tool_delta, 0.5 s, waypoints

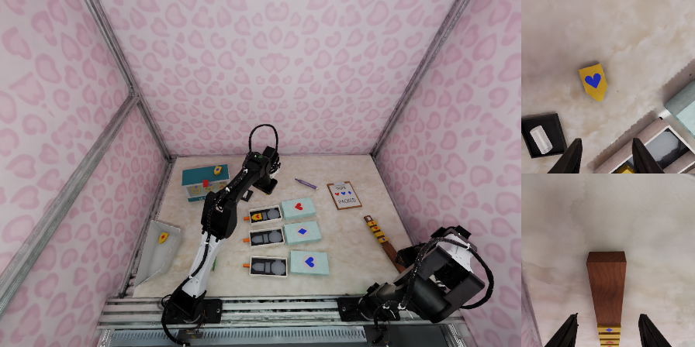R 536 834 271, -5 98 20, -96 0 -27, 52. L 21 814 574, 12 97 19, 83 0 -56, 44. Camera 893, 0 77 64, 100 0 0

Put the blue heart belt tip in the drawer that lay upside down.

R500500500500500500499 L530487517507511477501
